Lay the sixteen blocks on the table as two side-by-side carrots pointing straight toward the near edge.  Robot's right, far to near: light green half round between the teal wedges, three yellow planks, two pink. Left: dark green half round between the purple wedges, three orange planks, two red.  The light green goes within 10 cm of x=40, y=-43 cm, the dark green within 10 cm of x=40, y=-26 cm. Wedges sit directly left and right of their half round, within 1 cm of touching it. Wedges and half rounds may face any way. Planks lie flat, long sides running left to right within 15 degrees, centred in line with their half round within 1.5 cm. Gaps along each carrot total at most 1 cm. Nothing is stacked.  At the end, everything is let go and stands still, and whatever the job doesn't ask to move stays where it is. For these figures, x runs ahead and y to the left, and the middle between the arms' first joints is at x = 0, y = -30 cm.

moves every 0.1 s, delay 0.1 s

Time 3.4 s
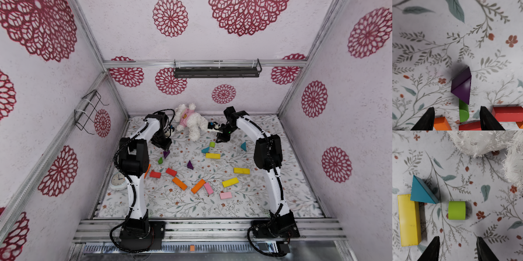C550 R529707401455589509520501598042 L448707385501600499587499451054

R491531500 L503536501
R495524502 L503528503
R496518504 L503515504
R497517503 L502509502
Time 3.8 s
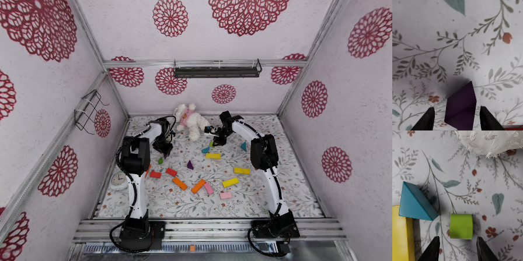C550 R525715401454589507519502598042 L448717385501600498587498451054

R496519502 L502506499
R496520500 L502505497
R499517499 L501505496
R502513499 L502505495
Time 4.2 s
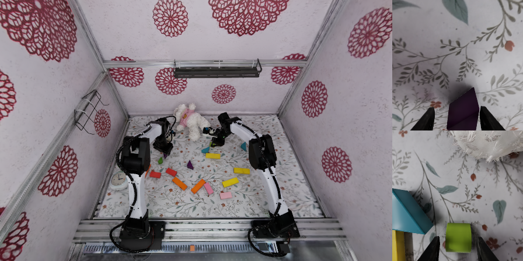C550 R523718401454588508519501598042 L448718386501600500587499451054

R504509499 L501504496
R504507500 L501503497
R505508499499501497500 L501501499500500500468
R505508499499501497500 L500500500500500500468
